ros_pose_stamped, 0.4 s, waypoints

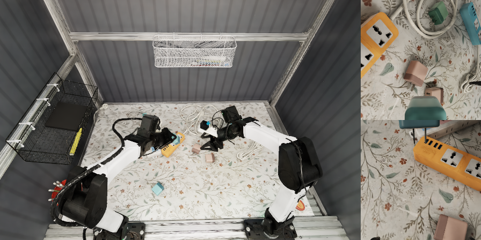R 348 -58 142, 5 77 -64, 99 -12 -7, 66. L 359 89 166, 47 -60 -65, 6 -71 70, 26. Camera -114 66 874, 64 -2 -77, -3 -100 0
right_pose: {position: {x: 0.3476, y: -0.0583, z: 0.1416}, orientation: {x: -0.688, y: -0.588, z: -0.295, w: 0.305}}
right_gripper: {position: 0.0660}
left_pose: {position: {x: 0.3590, y: 0.0891, z: 0.1658}, orientation: {x: 0.900, y: 0.117, z: 0.215, w: 0.360}}
left_gripper: {position: 0.0257}

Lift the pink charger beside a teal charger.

right_pose: {position: {x: 0.3333, y: -0.1135, z: 0.1080}, orientation: {x: -0.681, y: -0.648, z: -0.235, w: 0.245}}
right_gripper: {position: 0.0664}
left_pose: {position: {x: 0.3845, y: 0.1390, z: 0.1343}, orientation: {x: 0.952, y: 0.132, z: 0.247, w: 0.126}}
left_gripper: {position: 0.0004}
